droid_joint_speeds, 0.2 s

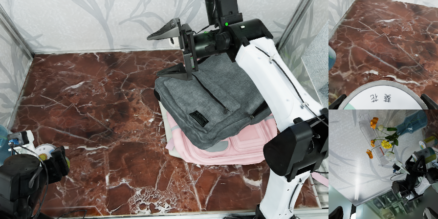R joints 18 113 117 -49 -78 70, 372 -17 372, -15 98 -14, -42 -19 -89, 92. L joints -24 25 35 -51 -27 -26, 196 299 196, 79 15 -59, 21 -98 4, 80. Camera -7 -26 789, 48 0 -87, -4 -100 -2

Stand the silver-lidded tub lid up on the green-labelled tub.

[0.00, 0.00, 0.00, 0.00, 0.00, 0.00, 0.00, 0.02, -0.01, 0.00, -0.01, 0.01, 0.03, 0.21]
